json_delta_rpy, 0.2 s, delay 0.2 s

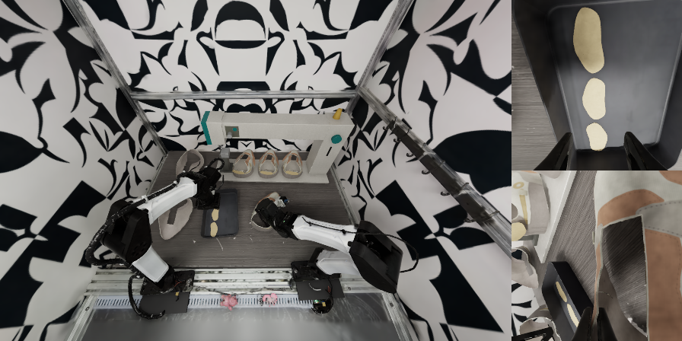R 260 -91 85, 65 29 -70, -55 -46 -70, 5. L 284 142 81, 3 -3 -100, -5 -100 3, 48. Camera -71 -41 802, 62 -5 -78, -7 -100 1

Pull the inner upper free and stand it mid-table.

{"right": {"grip": 0.00}, "left": {"position": {"x": -0.6, "y": 0.9, "z": -6.4}, "rotation": {"roll": 0.2, "pitch": 0.5, "yaw": 0.3}}}
